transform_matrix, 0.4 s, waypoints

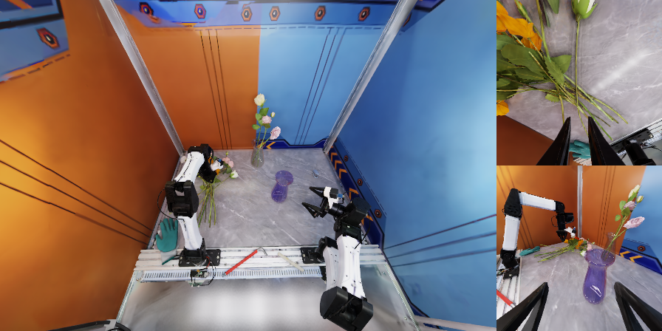R 198 -219 252, 57 82 -2, 82 -57 1, 93. L 377 280 133, 2 -4 -100, -67 -75 2, 24. Camera -133 59 878, 64 -1 -77, -2 -100 -1
right matrix: 0.006 0.820 0.573 0.198 0.022 -0.573 0.819 -0.219 1.000 0.007 -0.021 0.252; gripper: 0.093
left matrix: 0.746 -0.666 0.015 0.377 -0.665 -0.746 -0.036 0.280 0.035 0.017 -0.999 0.133; gripper: 0.024

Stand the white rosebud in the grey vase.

right matrix: 0.007 0.820 0.572 0.198 0.020 -0.572 0.820 -0.219 1.000 0.006 -0.020 0.252
left matrix: 0.722 -0.679 0.131 0.411 -0.665 -0.734 -0.141 0.257 0.192 0.015 -0.981 0.046; gripper: 0.023
